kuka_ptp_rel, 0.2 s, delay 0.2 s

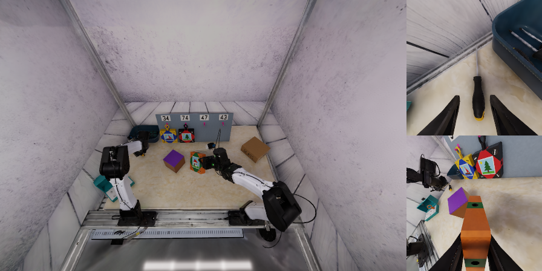R joints 34 74 38 3 -15 27, 294 -60 165, 54 66 -52, 44 -75 -50, 30. L joints 4 116 73 -22 -36 -43, 442 432 60, 33 61 -72, 83 -55 -8, 50. Camera -142 -67 893, 66 0 -75, 0 -100 0

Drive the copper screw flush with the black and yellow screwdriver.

R: GRIP(0.0)
L: PTP_REL {A1 2.98, A2 5.80, A3 13.43, A4 -14.06, A5 9.04, A6 0.47}
L: GRIP(49.6)
